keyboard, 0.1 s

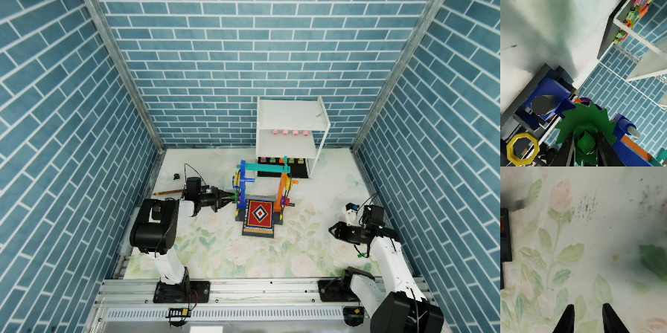R 348 821 327, -33 84 43, 90 41 -12, 28. L -79 807 480, 89 33 33, 6 -77 64, 22. Camera 892, 0 78 63, 100 0 0

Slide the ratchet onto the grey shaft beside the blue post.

R> d6 f1 s5 k2 e3 x1 L> x22
